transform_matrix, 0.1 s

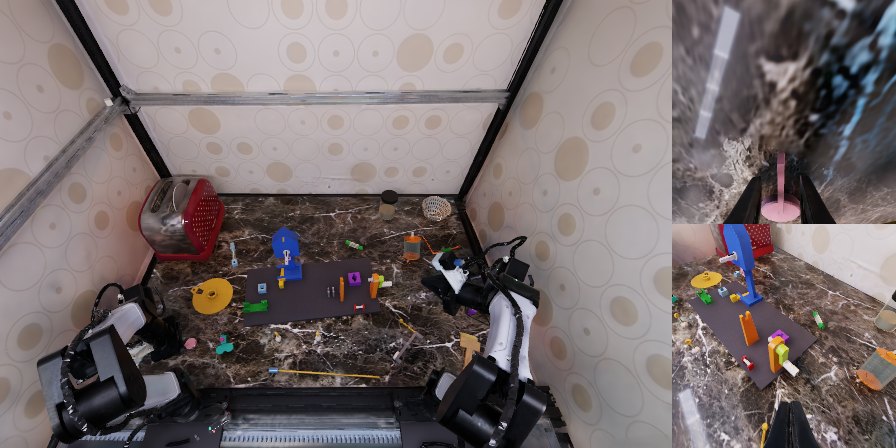R 242 -291 206, 56 69 -45, 78 -63 1, 0. L 145 381 17, 2 -5 -100, 90 43 0, 28. Camera -127 -56 885, 64 -1 -77, -1 -100 0
right matrix: 0.281 0.776 0.565 0.242 0.357 -0.631 0.689 -0.291 0.891 0.008 -0.454 0.206; gripper: 0.000
left matrix: -0.427 0.904 0.024 0.145 0.903 0.428 -0.046 0.381 -0.051 0.002 -0.999 0.017; gripper: 0.028

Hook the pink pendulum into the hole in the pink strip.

left matrix: -0.429 0.903 0.027 0.146 0.902 0.429 -0.042 0.381 -0.050 0.007 -0.999 0.017
